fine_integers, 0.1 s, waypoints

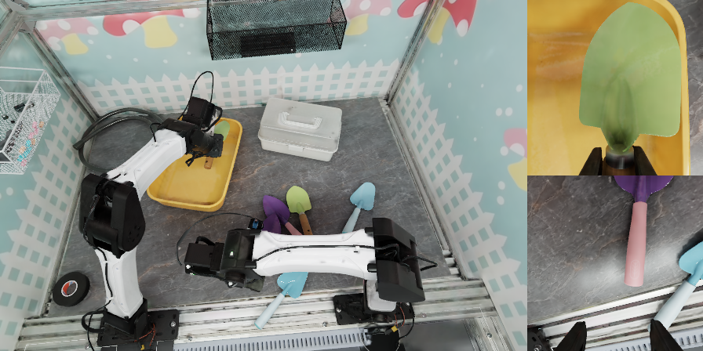R 89 21 117, 15 3 -99, -33 -94 -7, 49. L 478 105 110, 46 -12 -88, -22 -98 2, 22. Camera -82 -26 845, 52 -2 -85, -8 -100 -2
8906,2070,11706,-30384,5211,-2248,4915,47759,10481,11013,29561,-3216,7471,2189

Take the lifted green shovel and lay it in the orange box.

9159,143,10481,-31268,5969,-2617,4968,47466,11234,10666,29852,-3305,7174,0
